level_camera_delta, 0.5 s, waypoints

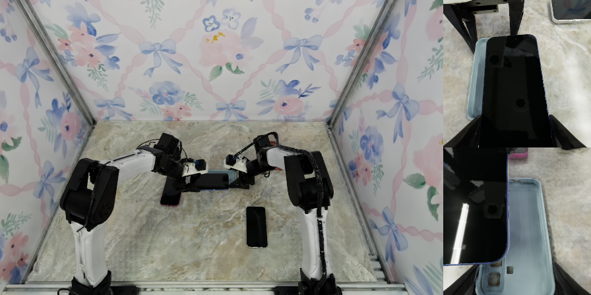R 43 858 539, -76 65 1, 1 -1 100, 74. L -90 813 496, 68 73 4, -3 8 -100, 72. Camera 872, 0 78 63, 100 0 0

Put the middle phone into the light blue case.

R500500500500500500516 L517519548501505496488
